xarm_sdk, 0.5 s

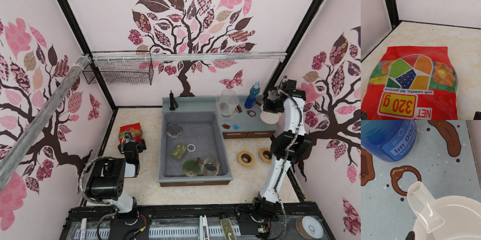R 509 -460 211, 48 3 -87, -15 -98 -11, 12. L 384 354 86, 90 29 -32, 29 -96 -4, 95. Camera -126 62 885, 64 -1 -77, -2 -100 -1
right.set_servo_cartesian([508.6, -459.7, 210.8, -172.6, -28.1, -12.1])
right.set_gripper_position(107)
left.set_servo_cartesian([384.4, 353.8, 86.3, -172.6, -71.0, 9.7])
left.set_gripper_position(847)

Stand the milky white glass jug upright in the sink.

right.set_servo_cartesian([508.6, -458.6, 219.4, -172.9, -29.0, -12.1])
right.set_gripper_position(0)
left.set_servo_cartesian([384.4, 353.9, 86.4, -172.6, -71.1, 9.8])
